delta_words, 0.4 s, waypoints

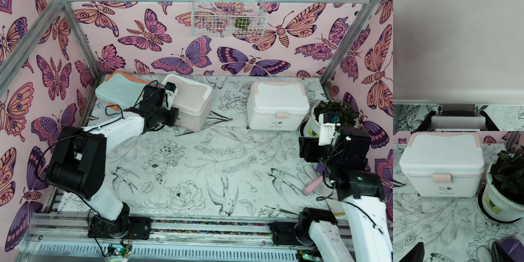R 363 630 391, 3 57 82, 100 0 -3, 70. L -102 716 575, 30 70 65, 91 0 -41, 42. Camera 842, -1 83 56, 100 1 0

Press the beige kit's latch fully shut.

R right 0 tipaway 0 L left 6 down 8 near 16 tipnear 19 tipleft 9 close 42
